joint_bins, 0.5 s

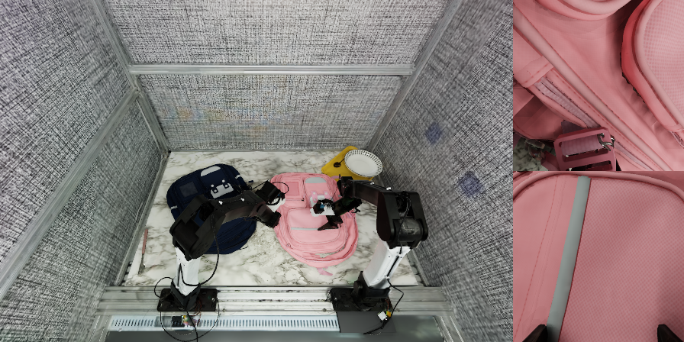R joints -1 109 64 -54 -40 -107, 293 -199 44, -10 64 -76, 98 21 6, 76. L joints -41 111 70 -28 16 -8, 284 -15 37, 7 -43 -90, -62 -73 30, 13. Camera -127 65 886, 64 0 -77, 0 -100 0

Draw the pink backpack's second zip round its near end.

128 128 128 128 128 128 210 104 120 132 106 105 68 0
